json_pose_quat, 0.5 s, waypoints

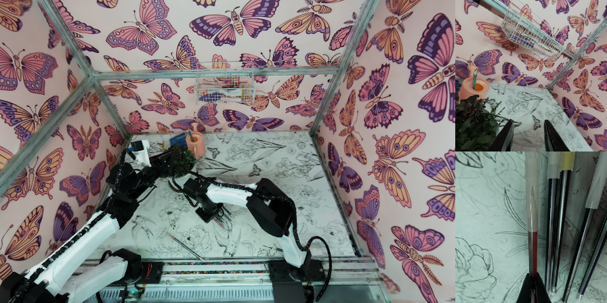R 209 25 36, 4 4 -100, 72 -69 0, 6. L 329 151 319, 85 -53 -3, -43 -73 53, 32. Camera -119 -64 864, 64 1 -77, -1 -100 -2
{"right": {"position": [0.209, 0.025, 0.036], "rotation": [0.012, -0.920, -0.391, -0.024], "gripper": 0.006}, "left": {"position": [0.329, 0.151, 0.319], "rotation": [0.369, 0.718, 0.003, 0.590], "gripper": 0.032}}

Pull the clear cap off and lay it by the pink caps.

{"right": {"position": [0.242, 0.010, 0.113], "rotation": [0.171, -0.894, -0.369, -0.188], "gripper": 0.000}, "left": {"position": [0.329, 0.152, 0.319], "rotation": [0.370, 0.718, 0.005, 0.590]}}
